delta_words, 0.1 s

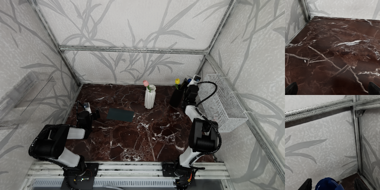R 361 583 613, 29 1 96, 93 22 -28, 56. L -387 788 472, -24 36 90, 97 5 24, 93. Camera 865, 2 78 63, 100 -3 0

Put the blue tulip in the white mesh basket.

R left 2 down 1 away 1 ccw 1 close 11 L right 0
